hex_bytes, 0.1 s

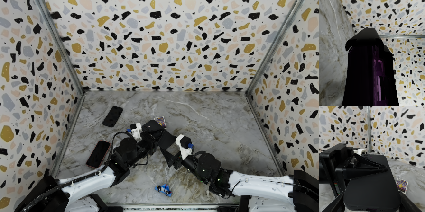R 50 656 357, -71 4 71, 71 3 71, 74. L 17 654 412, 71 5 70, 3 -100 4, 9. Camera 889, 1 76 65, 100 -1 0

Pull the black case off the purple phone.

7FC8018008008008005228017FC800800800800FFF
